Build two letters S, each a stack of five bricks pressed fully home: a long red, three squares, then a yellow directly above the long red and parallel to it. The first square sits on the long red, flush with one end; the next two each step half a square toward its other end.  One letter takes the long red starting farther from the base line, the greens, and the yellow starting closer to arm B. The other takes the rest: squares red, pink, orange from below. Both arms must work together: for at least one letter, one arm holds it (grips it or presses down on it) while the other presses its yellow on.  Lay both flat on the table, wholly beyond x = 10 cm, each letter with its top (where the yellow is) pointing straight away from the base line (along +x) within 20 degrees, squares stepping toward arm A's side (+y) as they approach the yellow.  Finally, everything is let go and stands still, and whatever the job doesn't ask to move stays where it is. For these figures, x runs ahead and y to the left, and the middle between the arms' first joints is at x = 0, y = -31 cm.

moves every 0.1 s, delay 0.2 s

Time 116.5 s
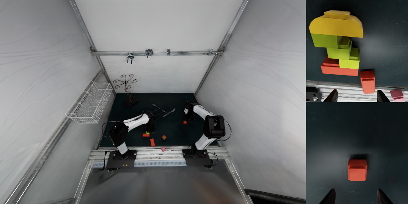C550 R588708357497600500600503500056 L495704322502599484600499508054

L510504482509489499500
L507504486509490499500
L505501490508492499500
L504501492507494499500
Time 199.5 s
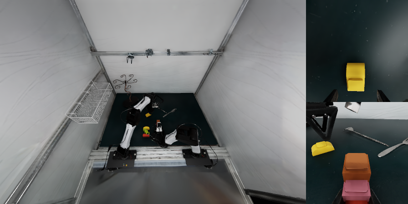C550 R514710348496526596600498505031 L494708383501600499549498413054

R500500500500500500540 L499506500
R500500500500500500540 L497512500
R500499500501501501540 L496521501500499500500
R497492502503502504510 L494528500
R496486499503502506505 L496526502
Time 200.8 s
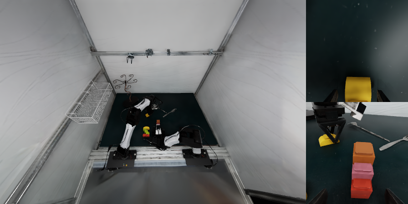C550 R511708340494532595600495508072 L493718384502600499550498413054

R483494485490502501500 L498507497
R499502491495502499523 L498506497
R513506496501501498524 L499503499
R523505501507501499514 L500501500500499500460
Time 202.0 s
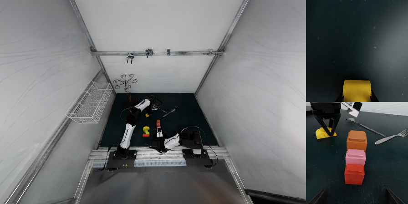C550 R515711336495532595599492508078 L493718383501600498550498413031

R497480503505502506500 L504463490499493500490
R497484502504502505500 L506467481497489501490
R499490502503501503500 L512464475498483500490
R499496501 L519460474501479499490
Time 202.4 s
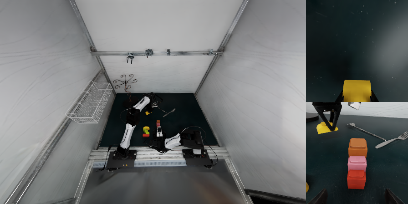C550 R514707336495528596600497507078 L493708383501600497554497416031

L522459470502476498490
L522455469503473497490
L520455469503471497490
L518459469502470498490
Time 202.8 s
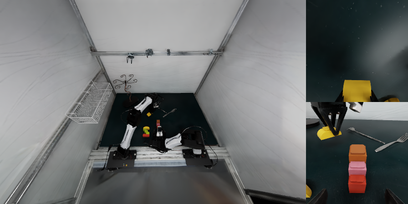C550 R514705337495526596600498506078 L499704377501600496567497426031

L518466469502470498490
L518470468502470498490
L517473468502470498490
L518473469503470497490
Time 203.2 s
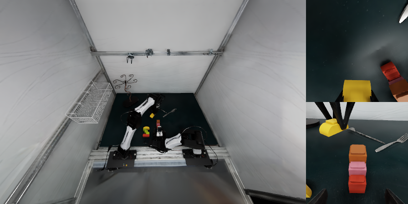C550 R514705337495526596600498506078 L506697370502600497584497446031

L517475472503470497490
L516476475504472497490
L513478482505477497490
L510480485505480497490
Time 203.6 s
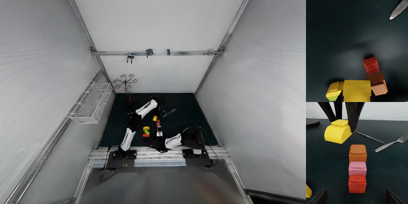C550 R514705337495526596600498506078 L511695361502600497595497470031

L509482488505483497490
L507482490505485497490
L507482491505488497490
L505482493505491497490
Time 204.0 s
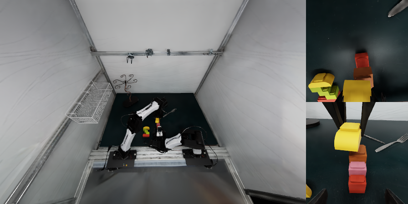C550 R514705337495526596600498506078 L515695357503600498599497487031

L504483494505492497490
L503485494505493497490
L504486494505494497490
L504485495505495497490
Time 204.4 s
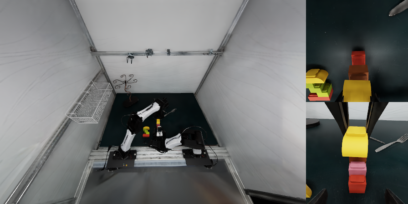C550 R514705337495526596600498506078 L517696355503600498600497497031

L503483497506497497490
L502481498506498497490
L500481499505499498490
L500480500505499498490
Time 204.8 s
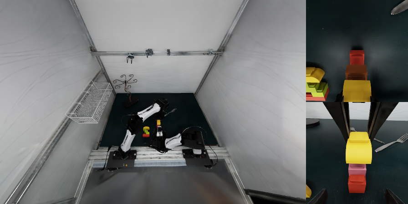C550 R514705337495526596600498506078 L517697354503600498600497500031

L500480499505499498490
L500482500505499498490
L499487500504500499490
L498495501
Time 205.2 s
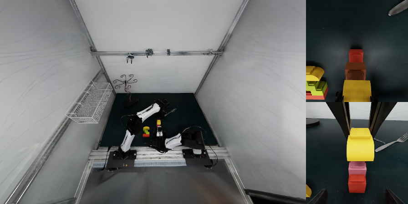C550 R514706337495526596600498506078 L518694353505600501600495501031

L498502501
L499503500
L499503500
L500503499
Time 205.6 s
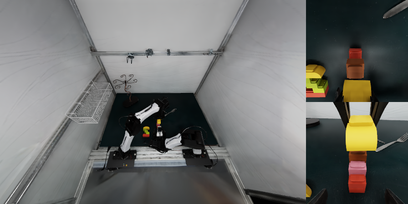C550 R514706337495526596600498506078 L518691354506600504600494501031

L500503500
L500503500
L501503500
L501503500
L501503500
L501503500
R499503505 L501503500
R498505511500501500500 L501503500
R497508518 L501503500
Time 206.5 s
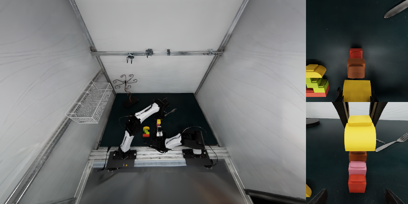C550 R514706337495526596600498506078 L517691354505600504600495501031

R496510519 L501502500
R496512517
R496511514
R496509511
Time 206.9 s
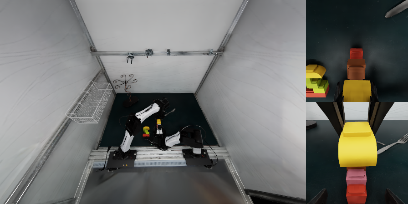C550 R514707343497526597600499504078 L517692354505600503600495501031

R497508510
R498508508
R498508506
R498508505
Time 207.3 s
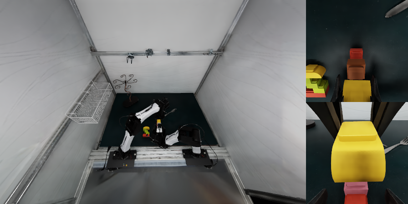C550 R514707346496526597600499504078 L517692353505600503600495501031

R499509506
R500509504
R500509502
R498507500
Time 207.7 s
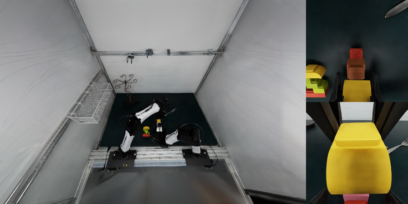C550 R514708348496526597600499505078 L517692354505600503600495501031

R498507500
R498507500
R499508500
R499506500
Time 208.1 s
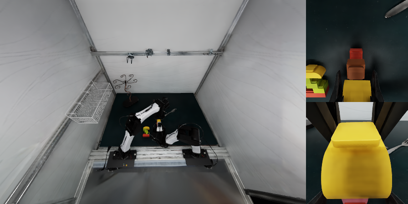C550 R514708348496526597600499505078 L517692354505600503600495501031

R499503500
R499501500500501501460
R499500500500501501460
R499500500500501501460
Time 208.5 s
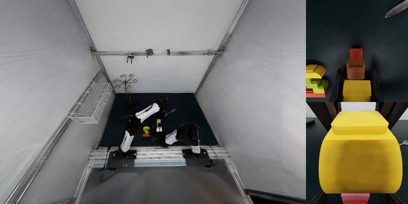C550 R514710348495526596600498505060 L517692354505600503600495501031

R499499500500501501461
R499499500500501501469
R499499500500501500470
R500499500500500500470
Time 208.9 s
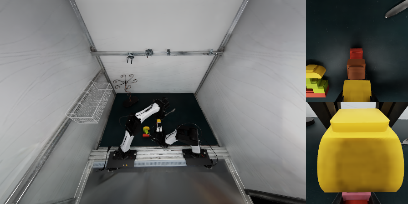C550 R514710348496526596600498505031 L517692354505600503600495501031

hold
hold
hold
hold
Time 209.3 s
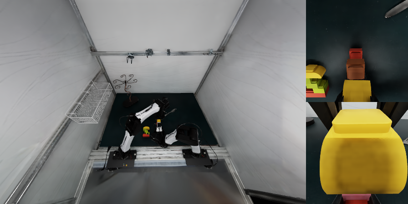C550 R514710349496527596600498505031 L517692354505600503600495501031

R500500500
R500501500
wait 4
L499504501
L498508502499500501490
L498510502
L497511501
L497513500
